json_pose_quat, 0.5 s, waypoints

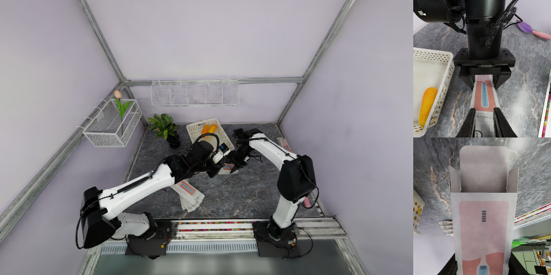R 274 -96 134, -29 47 -84, -87 -50 2, 47. L 247 -41 239, 37 -68 -63, -87 -49 1, 19. Camera -47 22 791, 64 1 -77, 1 -100 0
{"right": {"position": [0.274, -0.096, 0.134], "rotation": [0.134, -0.828, 0.483, 0.253], "gripper": 0.047}, "left": {"position": [0.247, -0.041, 0.239], "rotation": [0.221, 0.782, -0.452, 0.367], "gripper": 0.019}}

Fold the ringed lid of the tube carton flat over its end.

{"right": {"gripper": 0.036}, "left": {"position": [0.239, -0.027, 0.228], "rotation": [0.217, 0.789, -0.450, 0.358], "gripper": 0.020}}
